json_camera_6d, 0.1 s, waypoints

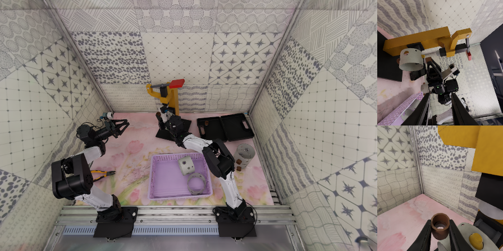R -179 -63 888, -65 -57 50, 76 -50 42, 26. L -349 -14 802, 82 -48 30, 6 -47 -88, 32. Camera 895, 1 -63 -78
{"right": {"position": [-0.179, -0.063, 0.888], "rotation": [-0.014, -0.649, -0.761, 0.756, -0.505, 0.417], "gripper": 0.026}, "left": {"position": [-0.349, -0.014, 0.802], "rotation": [-0.563, -0.745, 0.358, 0.056, -0.466, -0.883], "gripper": 0.032}}

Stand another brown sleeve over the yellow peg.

{"right": {"position": [-0.177, -0.069, 0.884], "rotation": [0.001, -0.637, -0.771, 0.764, -0.497, 0.412], "gripper": 0.000}, "left": {"position": [-0.348, -0.014, 0.802], "rotation": [-0.558, -0.747, 0.361, 0.055, -0.467, -0.883], "gripper": 0.032}}
